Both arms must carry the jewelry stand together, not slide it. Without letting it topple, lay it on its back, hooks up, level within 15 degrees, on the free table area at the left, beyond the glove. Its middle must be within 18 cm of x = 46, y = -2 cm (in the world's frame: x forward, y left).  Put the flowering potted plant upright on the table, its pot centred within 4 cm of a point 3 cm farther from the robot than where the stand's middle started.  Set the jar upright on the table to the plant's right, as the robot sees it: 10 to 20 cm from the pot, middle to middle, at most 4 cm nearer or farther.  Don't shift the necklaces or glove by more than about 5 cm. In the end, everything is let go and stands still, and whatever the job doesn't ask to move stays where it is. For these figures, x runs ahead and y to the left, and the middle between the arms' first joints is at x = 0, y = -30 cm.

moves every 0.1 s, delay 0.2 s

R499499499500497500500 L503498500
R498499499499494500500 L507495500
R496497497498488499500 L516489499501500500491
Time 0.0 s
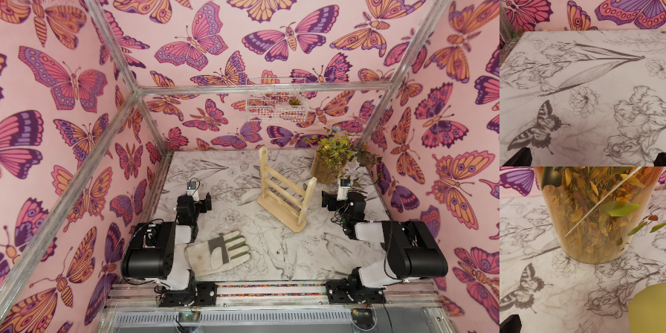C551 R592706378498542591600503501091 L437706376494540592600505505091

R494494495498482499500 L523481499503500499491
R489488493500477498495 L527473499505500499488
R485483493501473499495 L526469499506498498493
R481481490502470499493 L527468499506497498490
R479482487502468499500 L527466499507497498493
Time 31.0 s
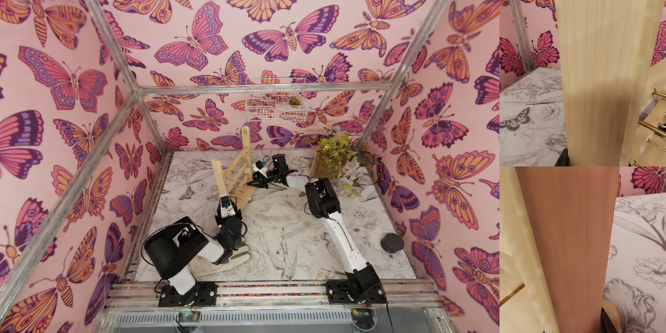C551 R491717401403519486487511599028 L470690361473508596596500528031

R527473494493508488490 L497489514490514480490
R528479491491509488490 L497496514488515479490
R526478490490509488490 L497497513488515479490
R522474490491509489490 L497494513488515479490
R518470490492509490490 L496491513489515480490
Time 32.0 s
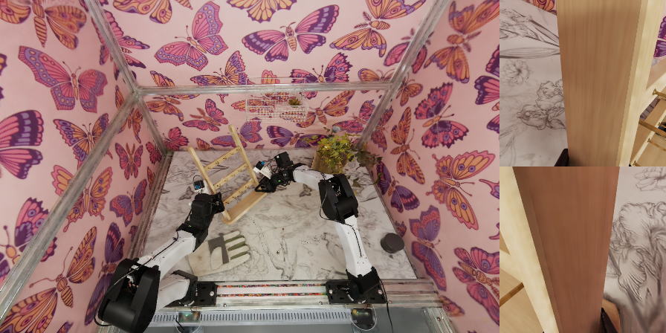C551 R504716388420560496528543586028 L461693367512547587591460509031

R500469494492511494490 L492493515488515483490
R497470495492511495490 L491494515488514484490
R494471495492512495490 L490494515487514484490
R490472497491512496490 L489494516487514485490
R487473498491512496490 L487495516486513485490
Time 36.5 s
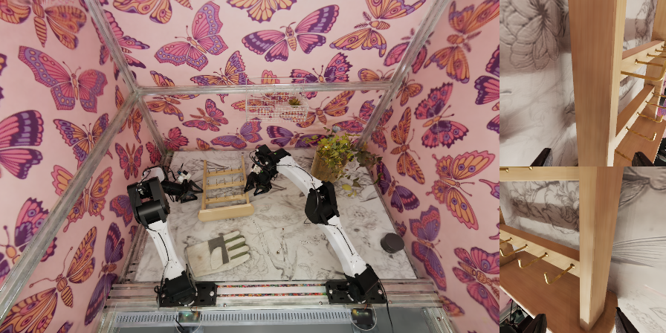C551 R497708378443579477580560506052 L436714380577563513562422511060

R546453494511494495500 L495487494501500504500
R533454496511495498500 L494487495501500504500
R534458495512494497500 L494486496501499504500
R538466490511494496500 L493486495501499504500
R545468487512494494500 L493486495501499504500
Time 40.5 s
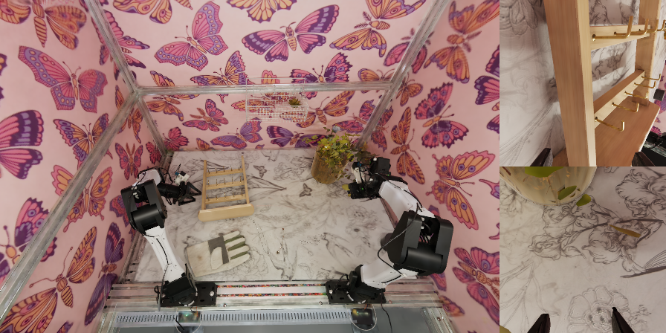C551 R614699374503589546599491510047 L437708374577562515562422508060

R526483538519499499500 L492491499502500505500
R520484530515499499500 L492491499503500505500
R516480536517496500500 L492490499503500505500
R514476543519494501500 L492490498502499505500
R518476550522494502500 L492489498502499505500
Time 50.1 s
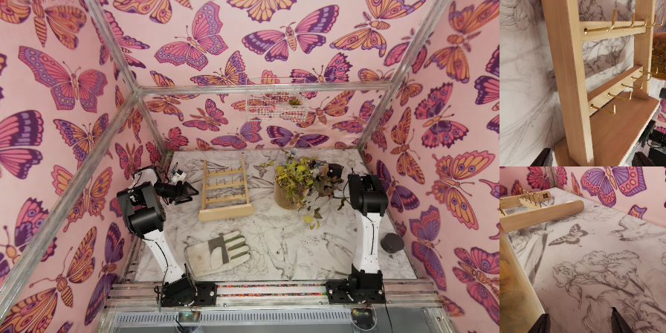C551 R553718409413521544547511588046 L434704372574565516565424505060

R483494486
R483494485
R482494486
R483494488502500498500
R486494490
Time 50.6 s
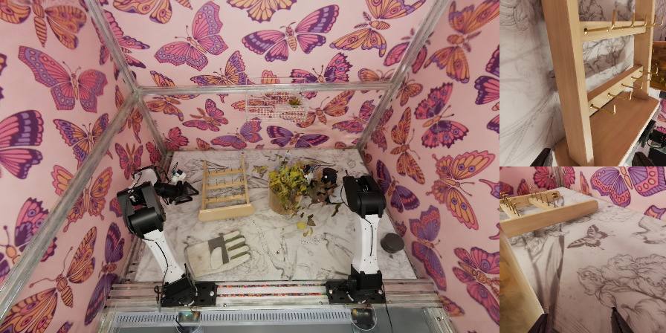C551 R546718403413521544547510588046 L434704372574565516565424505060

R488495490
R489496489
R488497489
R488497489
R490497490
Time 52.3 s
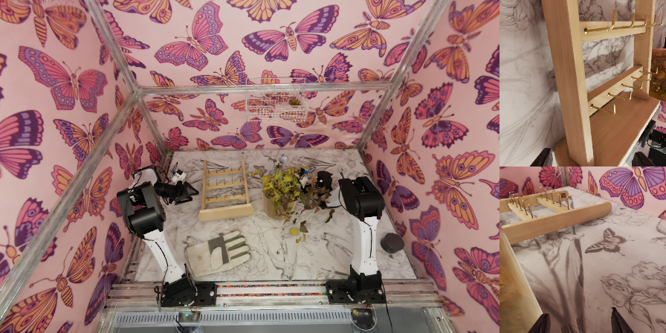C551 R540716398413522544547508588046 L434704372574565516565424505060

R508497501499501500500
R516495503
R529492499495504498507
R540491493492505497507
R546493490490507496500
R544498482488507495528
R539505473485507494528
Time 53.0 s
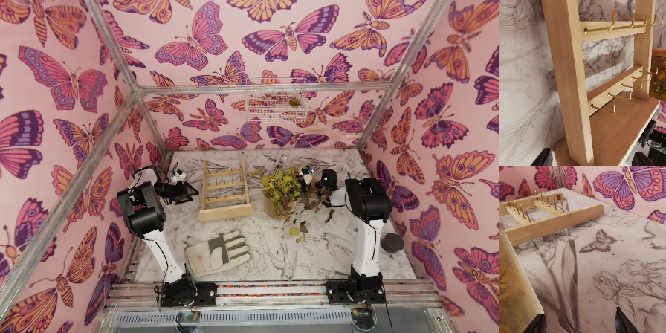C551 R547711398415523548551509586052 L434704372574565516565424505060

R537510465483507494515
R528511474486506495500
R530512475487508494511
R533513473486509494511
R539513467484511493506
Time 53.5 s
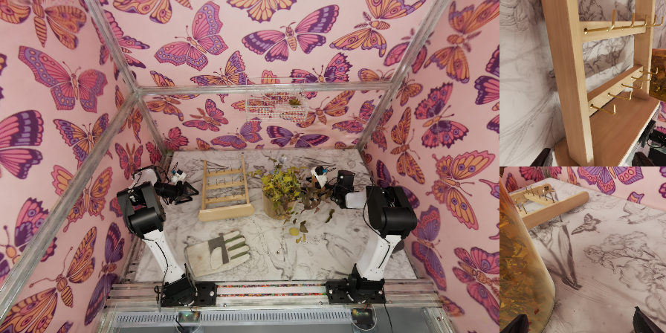C551 R560707390421533552559515579082 L434704372574565516565424505060

R532511475488509495500
R532511475488509495500
R533514472487509495500
R539513468485512494500
R531510474488509495500
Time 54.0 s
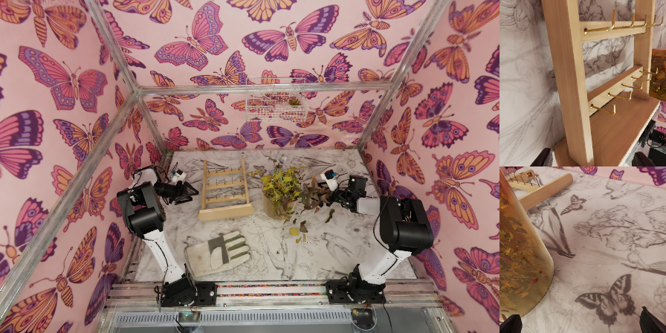C551 R571707381430544557569519570090 L434704372574565516565424505060

R530511473488509496500
R531513470487510496500
R537513464486513496500
R529510471488510496500
R528510471489509497500
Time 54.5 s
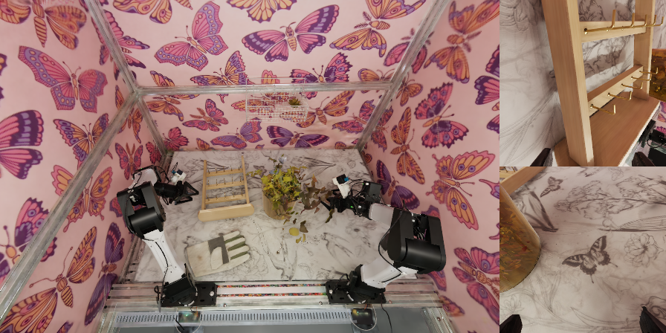C551 R584706373442553561579521557090 L434704372574565516565424505060

R529511468488510497500
R535511463487513497500
R526509469489510497500
R525509470489510498500
R527511467489510498500
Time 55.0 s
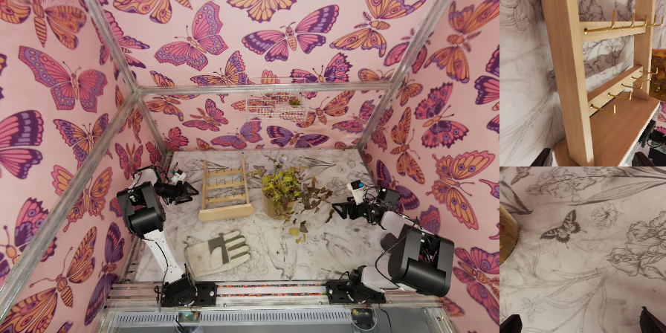C551 R597705364456561566589519542090 L434704372574565516565424505060

R534511463488513498500
R524510470490510499500
R522509469491509499500
R524509467491510499500
R531507463491513498500
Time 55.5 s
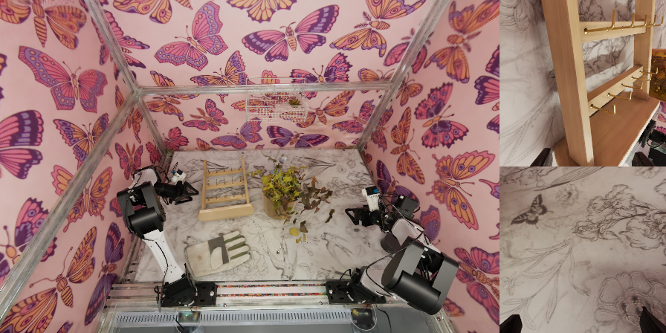C551 R610704355470567568595516527090 L434704372574565516565424505060

R522507470492510499500
R519507470492509500500
R522507468492510500500
R529505463493513499500
R520504471494509499500
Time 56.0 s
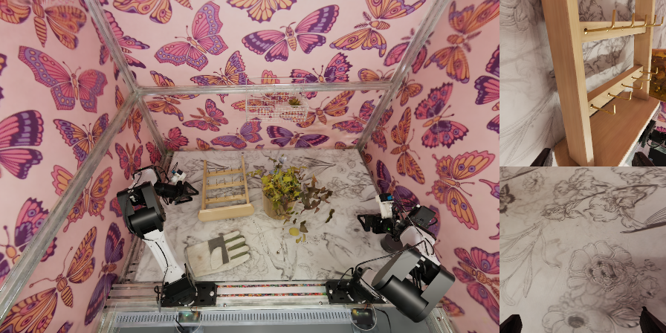C551 R621703346484571569599512510090 L434704372574565516565424505060

R518503471494508499500
R520502469494509499500
R525500466495512499500
R520499472496509499500
R515498477496506499500
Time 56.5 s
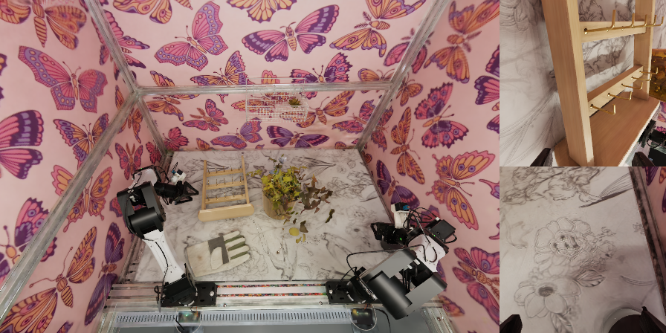C551 R632703334500574567600507493090 L434704372574565516565424505060

R512497480496505499500
R512496480497505499500
R510497482497505499500
R508497485498504500500
R506498488498503501500
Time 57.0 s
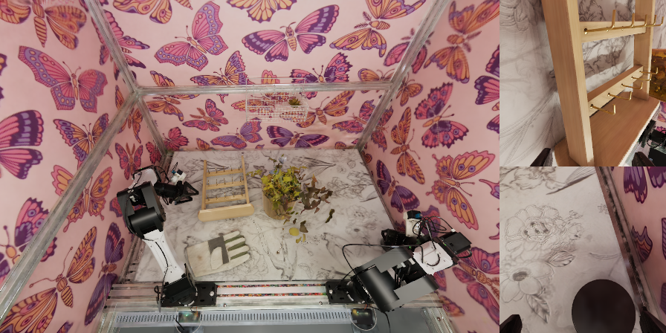C551 R639702326510575565598502482090 L434704372574565516565424505060

R506498489498503501500
R506498489498502501500
R506498489498502501500
R505498489498502501500
R503499492498502502500
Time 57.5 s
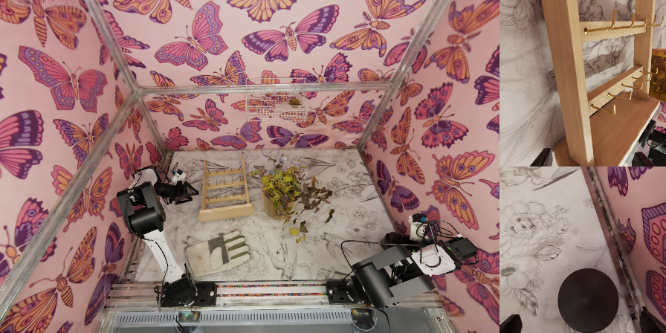C551 R642702323515576564597500478090 L434704372574565516565424505060

R501499494498501503500
R500499496499501503500
R500499496499500503500
R499500496499500503500
R499500496499500503500
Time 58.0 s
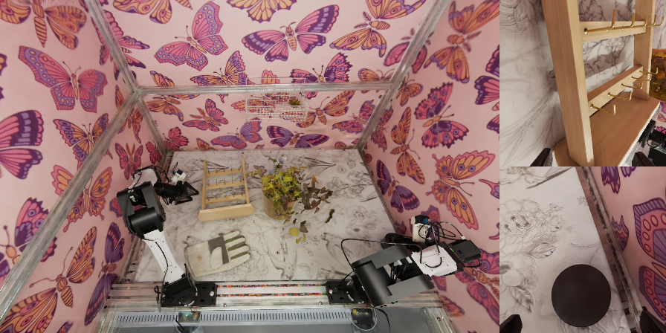C551 R643702321516576563597499476090 L434704372574565516565424505060

R499499496499501503500
R500499496499501503500
R500499496499501503500
R500500496499501503500
R500500496499501503500
R500500496499501503500
R500499496499501503500
R500500496499501503500
R499500497
R499501498
R499501498
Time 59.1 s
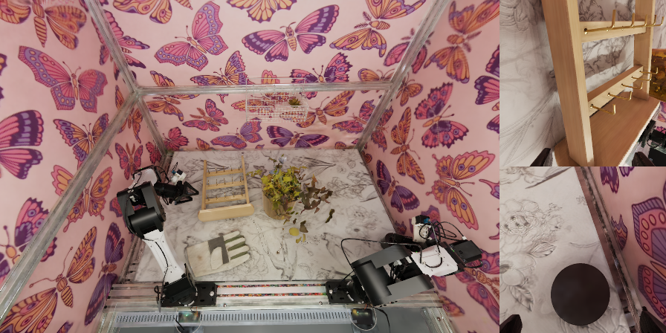C551 R643701321517576563597499476090 L434704372574565516565424505060

R499500498
R499501498
R499501498
R499500498
R499500498
R499500498
R499500498
R500500498
R500501498
R500502498
R499503498
R499502499
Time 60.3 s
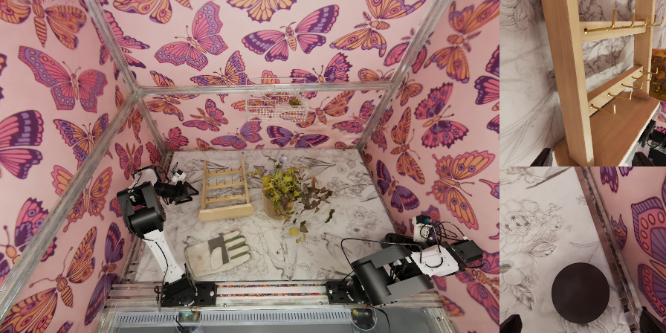C551 R643701321516577562597499476090 L434704372574565516565424505060

R499502499
R499502499
R500507501
R501512503
R502523508
R502534512
R500539514
R503534514
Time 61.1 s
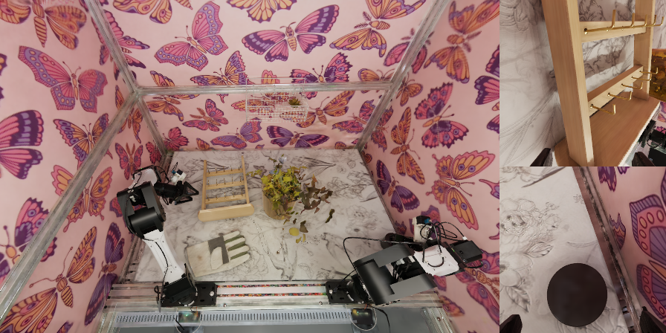C551 R644704321516577562597499475090 L434704372574565516565424505060

R506526512
R507520511
R505518509
R503516508
R501515507
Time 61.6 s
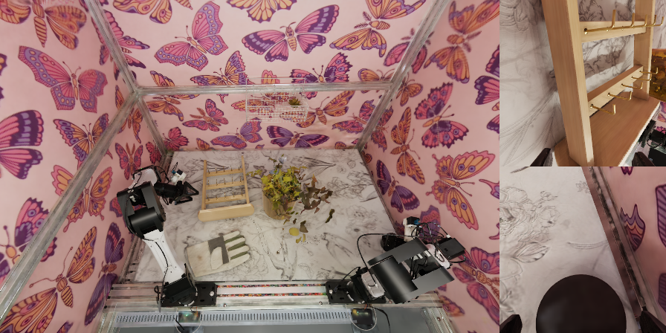C551 R644714326515577562597501476090 L434704372574565516565424505060

R499512505
R498513504
R497514504
R496516504
R495515504
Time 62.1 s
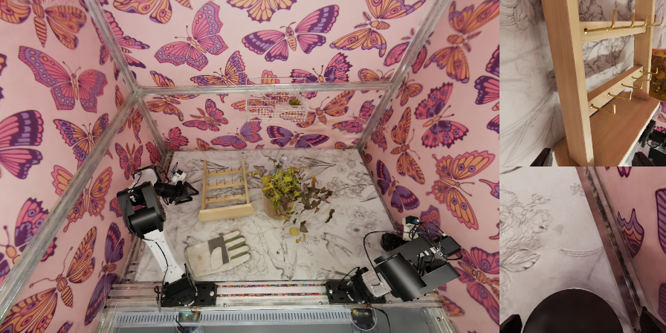C551 R646717328517577562597499475090 L434704372574565516565424505060

R496511503
R496509502
R495508501500500502492
R494508500500500502492
R493508500499499502484
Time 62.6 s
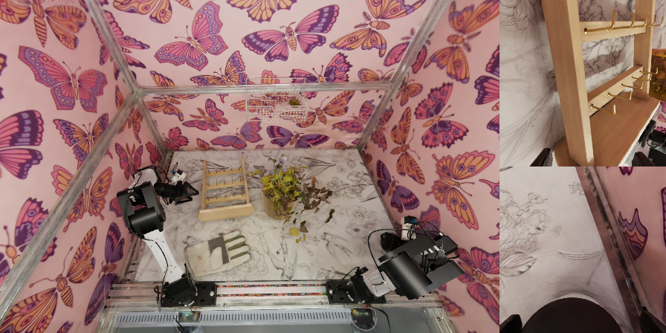C551 R647719329517577562597499475089 L434704372574565516565424505060

R493509500499499503484
R493508500499499502484
R494508500499499502484
R494508500499499502492
R494508500499499502492
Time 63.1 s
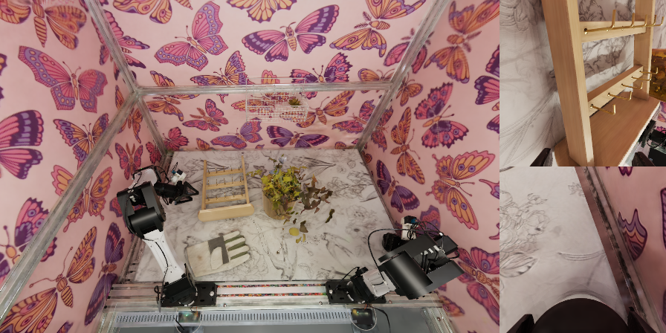C551 R647719329517576562597499475071 L434704372574565516565424505060

R494508500499500502492
R494508500
R494508500
R494508499
R493508499
R493508499
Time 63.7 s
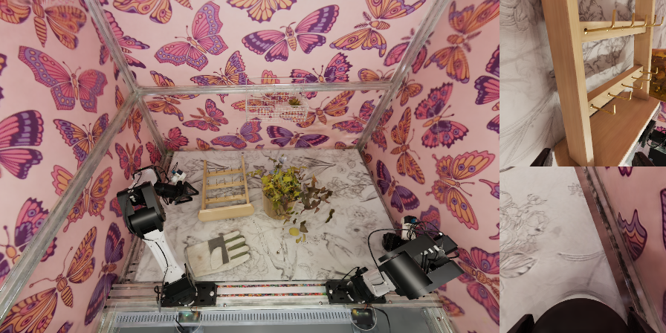C551 R647719329517576562597499475071 L434704372574565516565424505060

R493508499
R493508499
R493508499
R493508499
R493508499499499503490
R490502501499499503490
R486496503499499503490
R473484511499495503490
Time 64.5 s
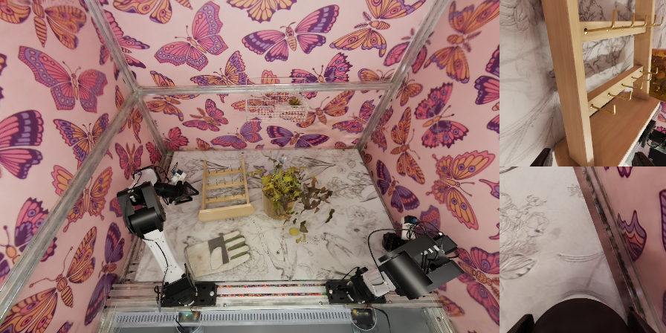C551 R647719329518576563597499474071 L434704372574565516565424505060

R463473517499492502490
R459471521500489502490
R462474521500487502490
R469480518500488502490
R470482519500486501490
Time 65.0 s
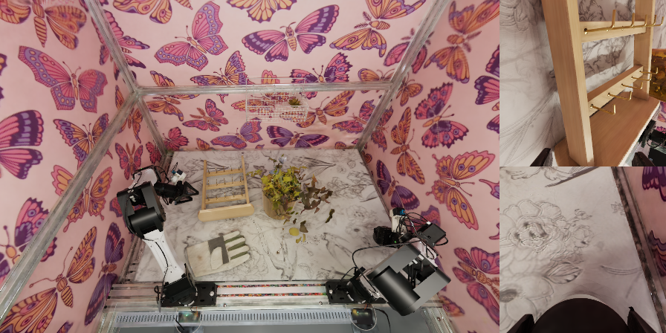C551 R635713335509577563599499487071 L434704372574565516565424505060

R469482521501485500490
R474483520502486500490
R473483521502486499490
R471484523503485499490
R472485524503486499490
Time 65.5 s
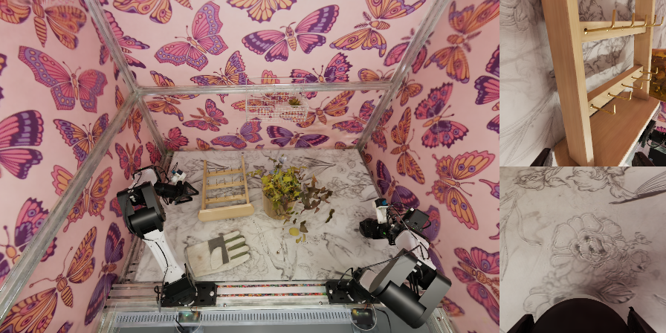C551 R621710342494579561600502508071 L434704372574565516565424505060

R471487525503486500490
R471490526502487500490
R470490527503486500490
R469490529504486499490
R470490531505486499490
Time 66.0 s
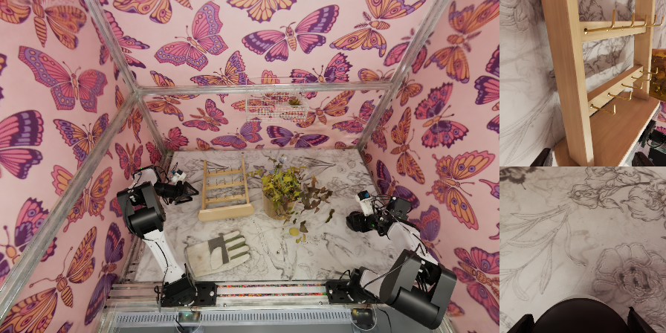C551 R607708349480579558595503530071 L434704372574565516565424505060

R470490533505486499490
R470491534506487499490
R469492535506487499490
R467494535506487500490
R467497535506488500490
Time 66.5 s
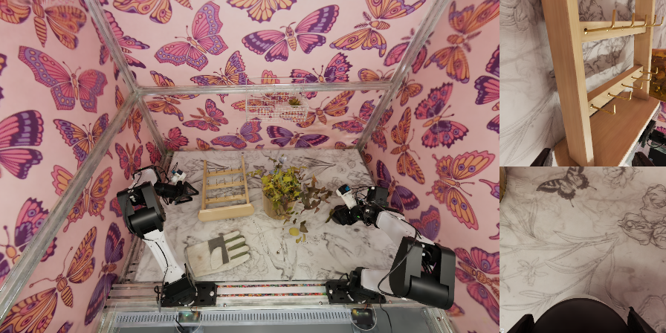C551 R592710357467580551587504550071 L434704372574565516565424505060

R467499535506490500490
R468500535506491500490
R472501534507495500490
R477502531507498501490
R482501528507500501490
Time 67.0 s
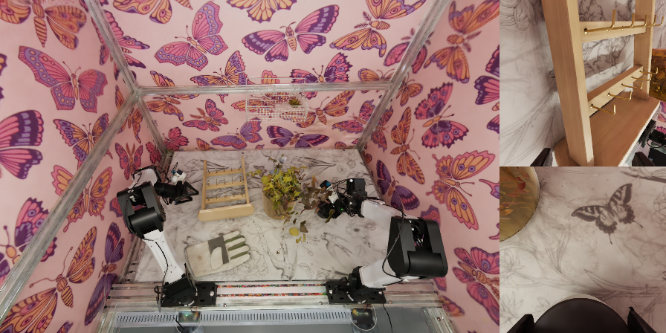C551 R577714366459580543576504564071 L434704372574565516565424505060

R487498525507501501490
R490496524507502501490
R492495522507502501490
R492497520506501501490
R493498518505501501490
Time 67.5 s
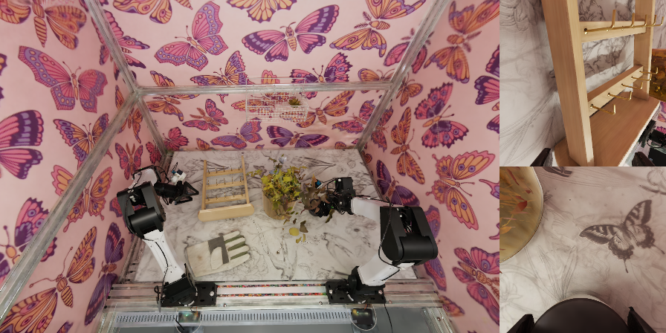C551 R571719370458580544575503566071 L434704372574565516565424505060

R494499515504501501490
R494501512
R494504511
R494506509
R496505507
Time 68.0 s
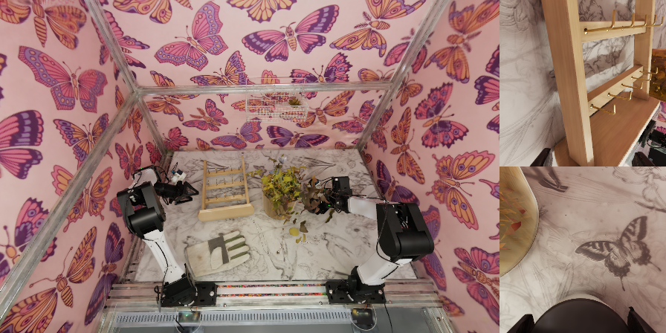C551 R569719374458578547575501566071 L434704372574565516565424505060

R497505504
R498505502
R498505502
R499505502498501500520
R499505502498500500520
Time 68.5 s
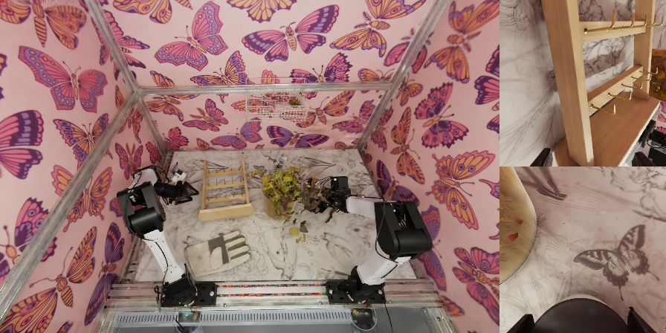C551 R568719376458576549575499566071 L434704372574565516565424505060

R499505502498500500515
R499501503
R499499503
R499499503
R499499504
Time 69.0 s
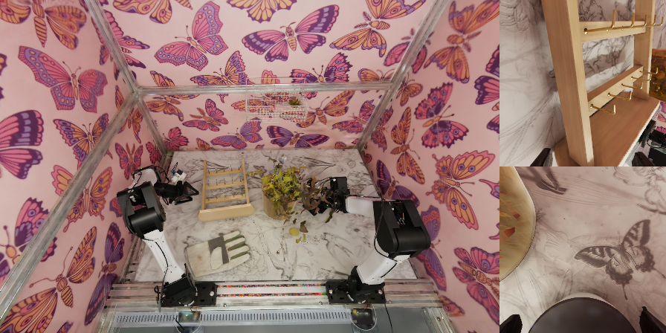C551 R568721375458577548576501566090 L434704372574565516565424505060

R499499504
R499499504
R498499503
R499499504
R499499503
R499499503
R499499502
R499499502
R499499502
R499499502
R499499503
R499499502
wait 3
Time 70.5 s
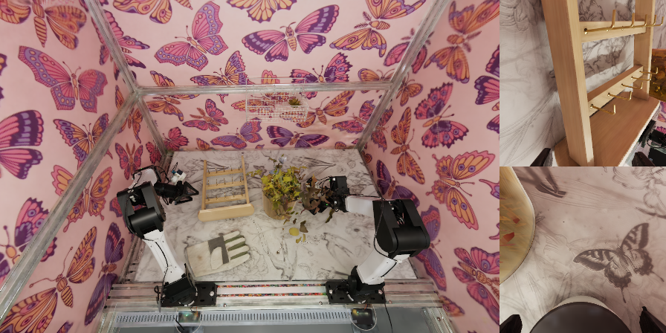C551 R568720376458577548575500566090 L434704372574565516565424505060

R502495498
R504489496
R511474489
R516458484
R523446478503500500500
R529444472
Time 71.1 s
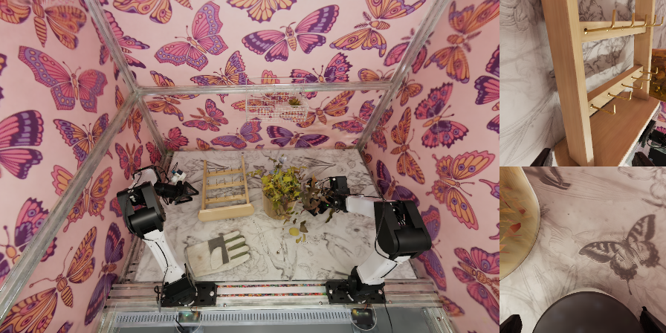C551 R568719373459579545576502565090 L434704372574565516565424505060

R531454464
R531464458498497501500
R519480466497496501500
R506490477498495502500
R497496488499495502500
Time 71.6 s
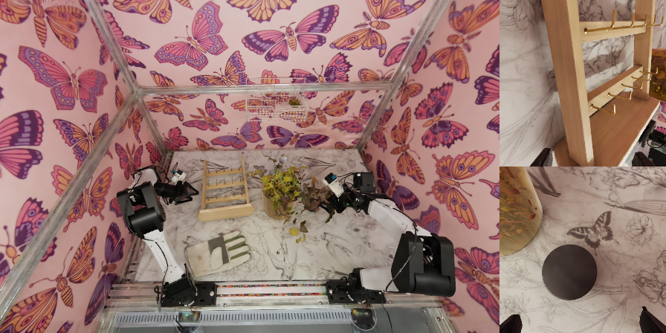C551 R581699365461577551578498562090 L434704372574565516565424505060

R496496493500496502500
R497495496501497502500
R497494497502497502500
R498494499502498502500
R498494499502498501500
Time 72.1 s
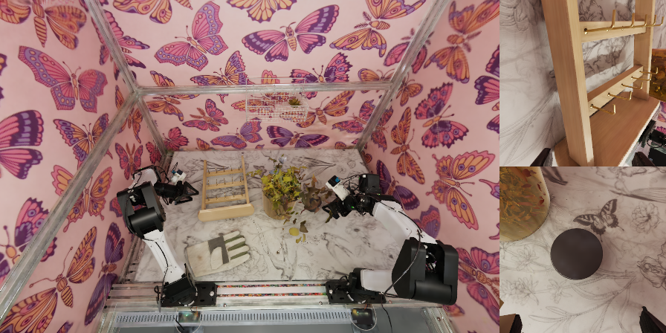C551 R582699361460579547577501564090 L434704372574565516565424505060

R498494499502498501500
R498494499502498501500
R499494500503498501500
R499493500503498501500
R499493500503498501500
R498493500503498501500
R498493500503498501500
R499493500503498501500
R499493500503499501500
R499493500503498501500
R498493500502498501500
R499493500503499501500
R499493500503499502500
R499494500503499502500
R499494500503499501500
R498494500503498501500
R498494500503498502500
R504493497503499501500
R510493495503499501500
R521492489502499501500
R527491485502498502500
R524491484503497502500
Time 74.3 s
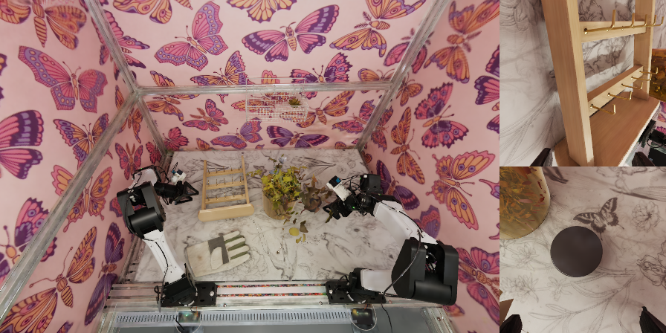C551 R584699360460579547577501564090 L434704372574565516565424505060

R518489486504495502500
R512489487504495501500
R510489489504495501500
R508490491504496501500
R506490492503496502500
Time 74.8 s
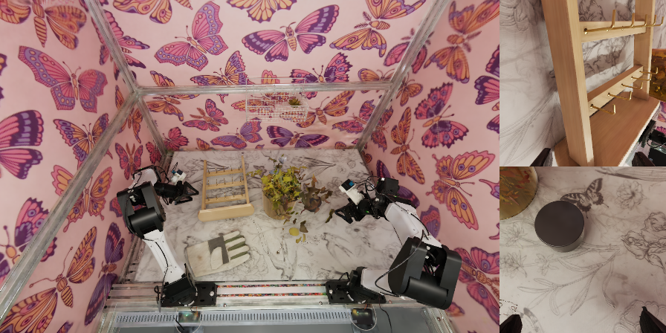C551 R594699356460579547578502563090 L434704372574565516565424505060

R505491493503497502500
R505491493503497502500
R505493493503497502500
R505493494503497502500
R502493496503498502500
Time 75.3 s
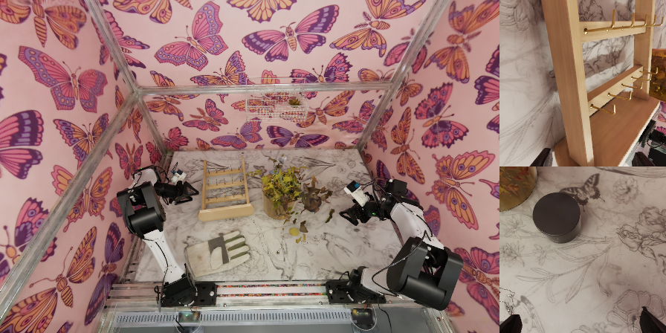C551 R598698353460579547577501564090 L434704372574565516565424505060

R499494497502498502500
R498495497502498502500
R498494498502498503500
R498494498502499503500
R498494499502499503500
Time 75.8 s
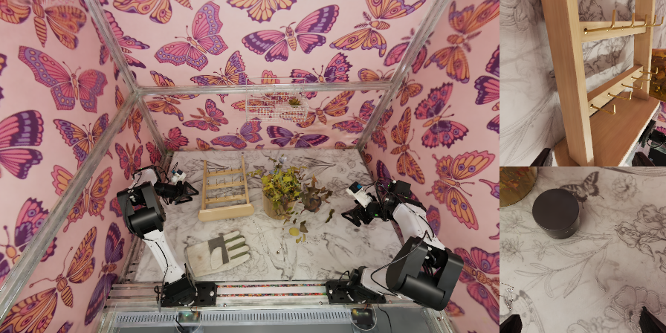C551 R600697353460579547576500565090 L434704372574565516565424505060

R498495498502499503500
R498495498502499502500
R498495498
R498495498
R498495498
R498495498
R499495499
R499496499
R499497499
R499497500
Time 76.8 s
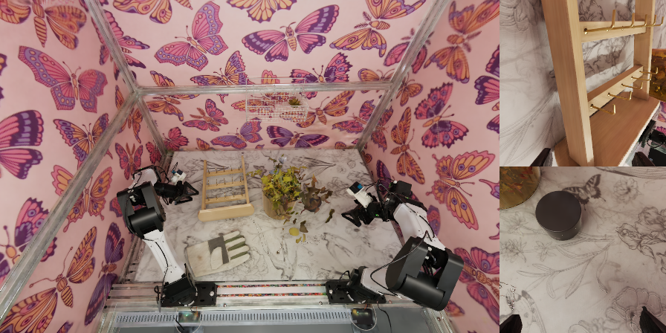C551 R599697352458578547576501565090 L434704372574565516565424505060

R500497500
R500497500
R500497500
R500497500
R500497500
R500498500
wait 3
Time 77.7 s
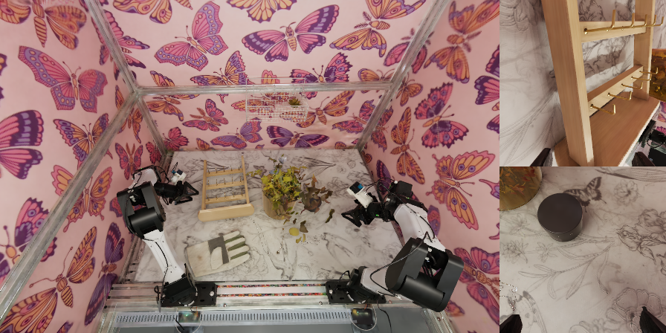C551 R599696352458577548575501566090 L434704372574565516565424505060

hold
hold
hold
hold
hold
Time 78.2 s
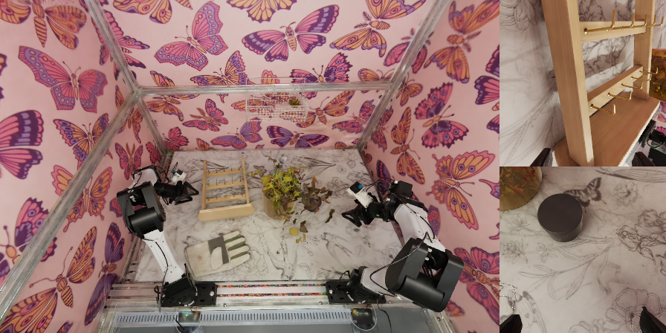C551 R599696352458577548575501566090 L434704372574565516565424505060

hold
hold
hold
hold
hold
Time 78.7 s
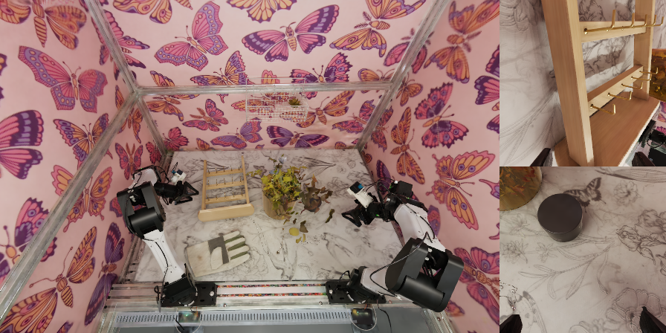C551 R599696352458577548575501566090 L434704372574565516565424505060

hold
hold
hold
hold
hold
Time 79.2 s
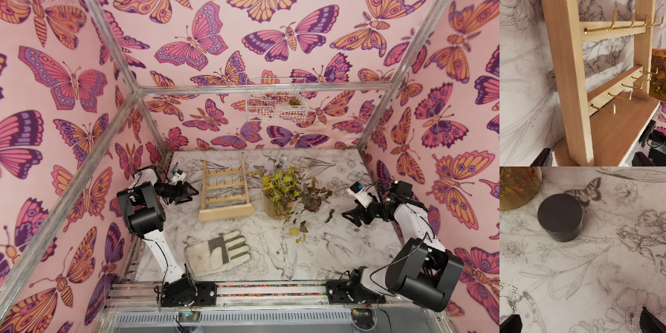C551 R599696352458577548575501566090 L434704372574565516565424505060

done
